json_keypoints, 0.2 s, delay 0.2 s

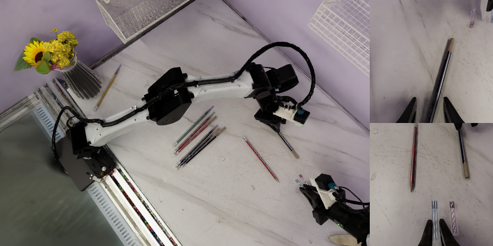R 433 -223 33, 5 71 -71, 100 -9 -2, 10. L 524 -32 28, 10 -69 -71, -99 -17 2, 30. Camera 139 -3 779, 19 23 -96, 77 -64 0
{"right": {"points": [427.0, -307.8, 117.8, 418.6, -221.8, 33.2, 448.1, -224.6, 32.7]}, "left": {"points": [511.4, 51.1, 114.1, 499.1, -36.1, 28.9, 548.3, -27.8, 27.9]}}

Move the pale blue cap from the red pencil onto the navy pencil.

{"right": {"points": [427.2, -307.8, 117.8, 423.8, -222.3, 33.1, 443.8, -224.1, 32.8]}, "left": {"points": [509.0, 45.2, 102.4, 494.6, -41.5, 17.0, 544.4, -33.9, 15.7]}}
